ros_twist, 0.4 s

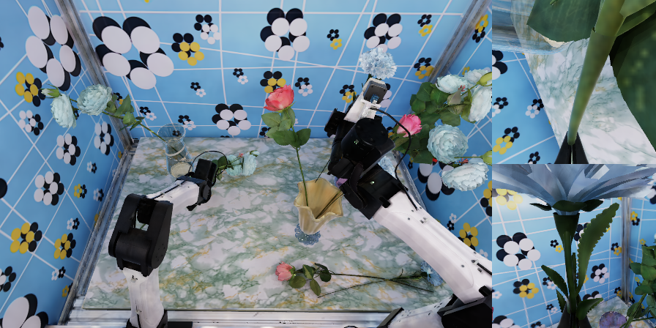R 405 -183 494, 93 -34 14, -32 -94 -15, 1. L 436 307 70, 45 58 -68, -37 -57 -74, 2. Camera -114 67 888, 64 0 -77, 1 -100 0

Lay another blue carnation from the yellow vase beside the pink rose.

right_twist: {linear: {x: 0.006, y: -0.007, z: 0.133}, angular: {x: 0.01, y: -0.03, z: 0.04}}
right_gripper: {position: 0.000}
left_twist: {linear: {x: 0.000, y: -0.001, z: 0.000}, angular: {x: -0.01, y: -0.01, z: 0.00}}
left_gripper: {position: 0.026}
